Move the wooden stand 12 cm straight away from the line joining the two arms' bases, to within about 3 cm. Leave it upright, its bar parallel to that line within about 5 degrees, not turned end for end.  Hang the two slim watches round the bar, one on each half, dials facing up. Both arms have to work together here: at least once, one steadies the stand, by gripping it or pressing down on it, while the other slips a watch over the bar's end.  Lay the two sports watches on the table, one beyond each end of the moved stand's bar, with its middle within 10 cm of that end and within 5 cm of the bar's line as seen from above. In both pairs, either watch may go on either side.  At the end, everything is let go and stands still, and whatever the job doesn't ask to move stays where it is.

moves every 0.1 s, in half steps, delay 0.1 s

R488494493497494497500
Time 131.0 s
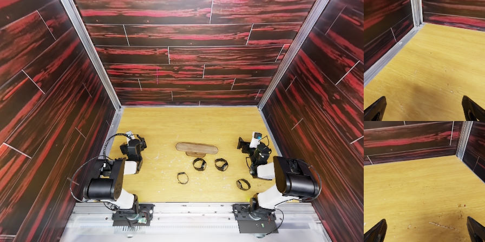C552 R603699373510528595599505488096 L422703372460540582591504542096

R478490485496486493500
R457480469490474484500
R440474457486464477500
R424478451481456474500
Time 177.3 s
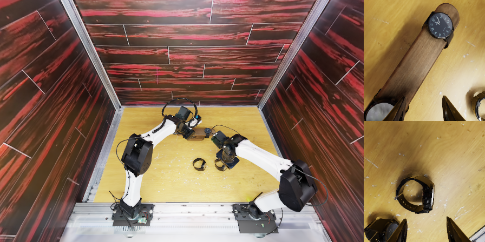C552 R562702334514599509562499422046 L516696380548584525553495416046

R514578499
R504574507 L503504481496494501500
R498568515507498502500 L509506463492486500500
R496544516507498502500 L518506438487478499500
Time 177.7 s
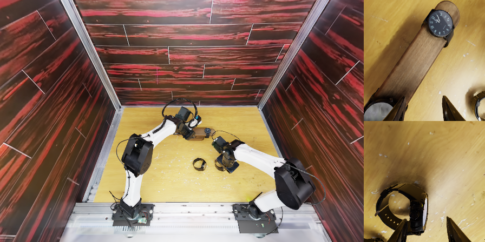C552 R564713332516598507562496422046 L516699377546586523555493417046

R498524515507500502500 L526494430487470497500
R499510511507500502500 L524484438491466496500
R501508506504498501460 L524486440491462496500
R504508501502498501460 L520492439489458497500
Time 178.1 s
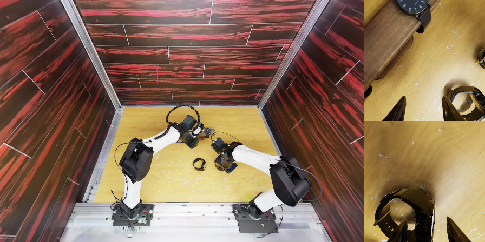C552 R563715334515598510562498421025 L521700363542588522565488425046

R504508499502498500476 L517496444489460497500
R504504499500500500482 L518498442486460495500
R504504499500500500482 L518496440486458495500
R504504499500500500482 L517496444487460497500
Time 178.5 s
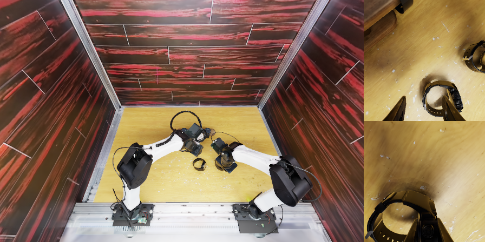C552 R563716334515598510562499422019 L524701351538590520576482438046

R504504499 L520496439487458497500
R504504499 L517498436485456498500
R504504499 L511502435485458500500
R504488499 L503500462490470500500
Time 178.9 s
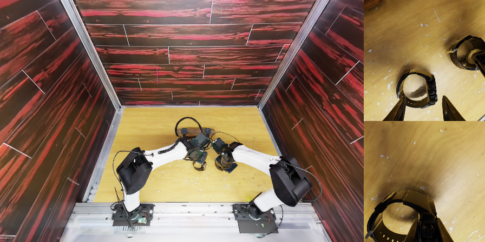C552 R563716334515598510563499422019 L529702338536591519585477452046

R502470500 L494496491496478501500
R518454516500492500490 L489496507500486500500
R533438535500482502490 L488496511502490501500
R531440540503482503490 L490494509502494501500
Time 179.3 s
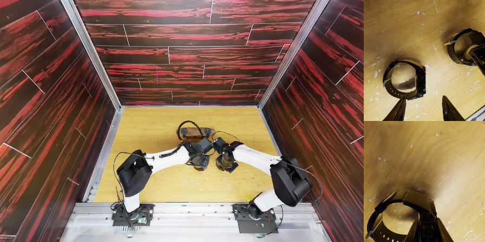C552 R567713336516598509563497422019 L530702335535592519588475459046

R531456548502472501490 L492492510
R532474554500462500490 L492492510
R535480566500458502490 L494494508
R529486582499456502490 L495498505
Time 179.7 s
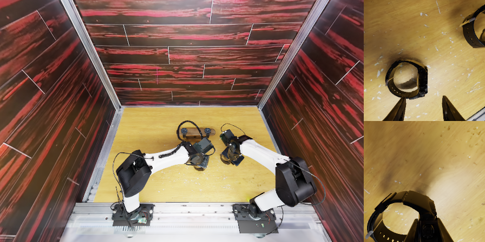C552 R575709344515598512571497430019 L529702336534592521589476460046

R514488591501452504490
R506488598501450506490
R500488599504450507490
R497488602504452507490
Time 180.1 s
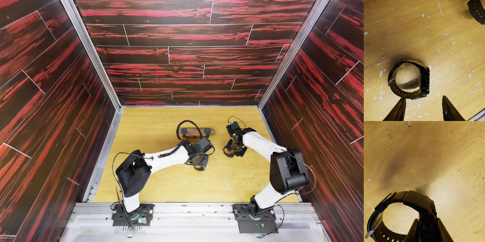C552 R580709356514598512583495445019 L528702336534592521589476460046

R492488601504454507490
R484488601504454507490
R478488600504454507490
R474488595502454508490
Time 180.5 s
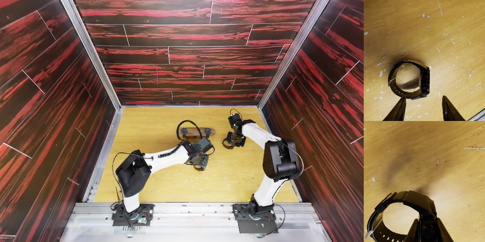C552 R581709372511598515593496463019 L528702337534592521589476460046

R466502589500456508490
R461514582500456508490
R461518565498462507490
R468518539498474507490
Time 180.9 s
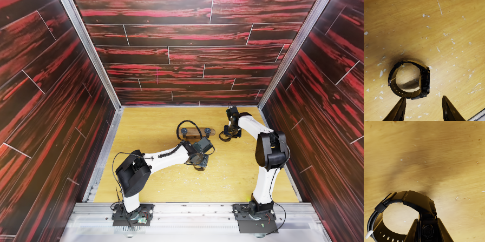C552 R578712385507598517598496482019 L528702337534592521589476460046

R474512521500484506490
R480510509502490508490
R480514509502494508490
R481518507502496508490
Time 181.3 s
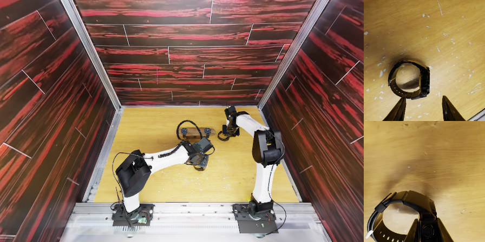C552 R577714387506599516599496487019 L528702337534592521589476460046

R481520505500496508490
R481516507500496508522
R481510507500496508522
R479506507500498508519
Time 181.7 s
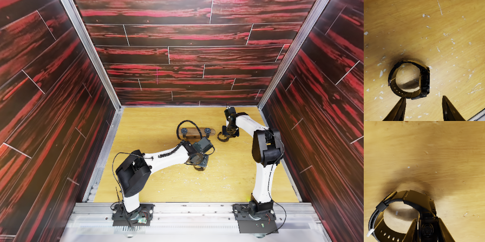C552 R577715387506599516599496488039 L528702337534592521589476460046

R481506505500498508500
R481506505500498508500
R481506505500498508500
R484494504500498506500
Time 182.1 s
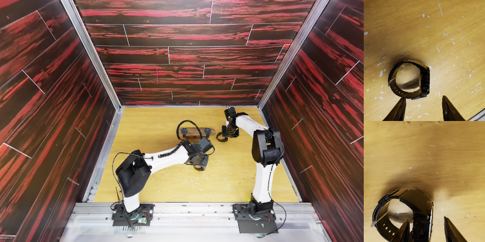C552 R576716387504599516599498488040 L528702337534592521589476460046

R489480505
R493450506
R493430506
R496428501
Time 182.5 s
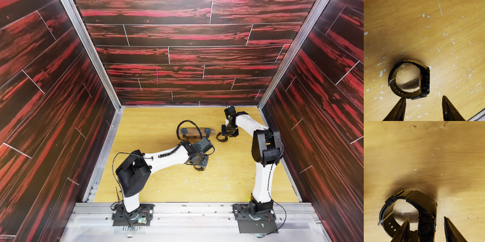C552 R575712389503599517599499488040 L528702337534592521589476460046

R499432494
R498434490
R498438490
R498440492
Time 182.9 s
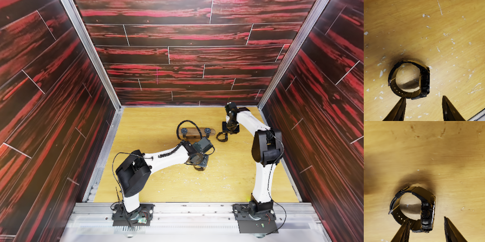C552 R575707389503599515599499488040 L528702337534592521589476460046

R499444494
R499444494
R497446497
R499446496
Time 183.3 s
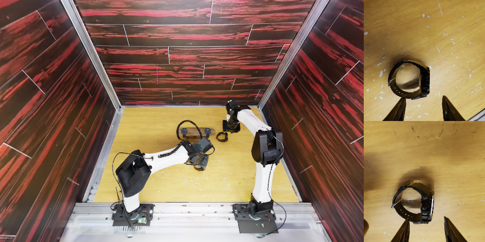C552 R575704388503599514599499488040 L528702337534592521589476460046

R498444499506500500500
R498450499506500500500
R498456499506500500500
R499460496506500500500
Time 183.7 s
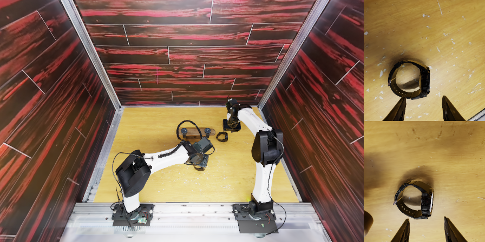C552 R575702388503599514599499488040 L528702337534592521589476460046

R498460499506500500500
R498460499506500500500
R498462500508500500500
R498470500506500500500
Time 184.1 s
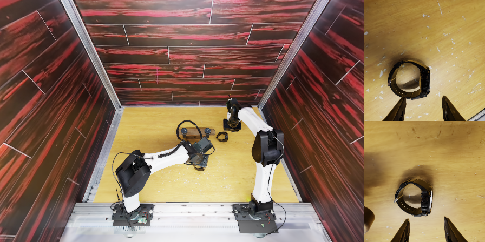C552 R575699388503599515599499488040 L528702337534592521589476460046

R498484500
hold
R500508498
R500510500
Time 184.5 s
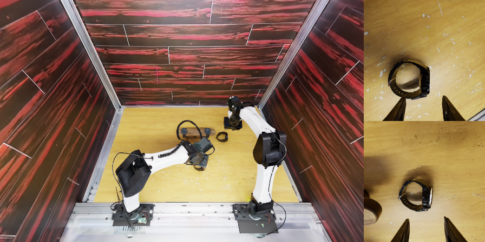C552 R575696388503598517599499488040 L528702337534592521589476460046

R500508500
R500508500
R500508500
R500508500
R502508500
R502508500
R502508500
R502508500
R500508500
R500508500
R500508500
R500508500
R500506500
R500504500
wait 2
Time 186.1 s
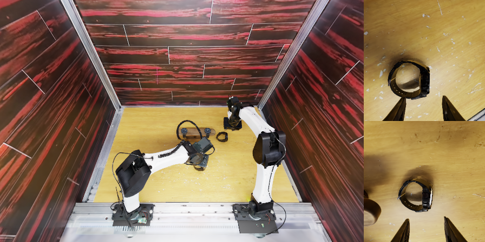C552 R575696388503599517599499488040 L528702337534592521589476460046

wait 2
L507516502
L512532505
L517558502500502500500
L518582498
